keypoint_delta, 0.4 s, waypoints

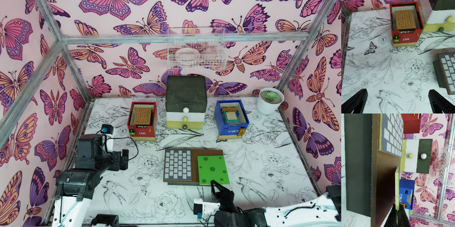R 158 778 281, -29 27 92, -6 -96 26, 4. L -214 651 354, 8 70 71, 99 1 -12, 86. Camera 906, -1 77 64, 100 1 0

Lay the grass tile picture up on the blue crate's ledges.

R512457513482503492485512492 L500500500496500501504500500
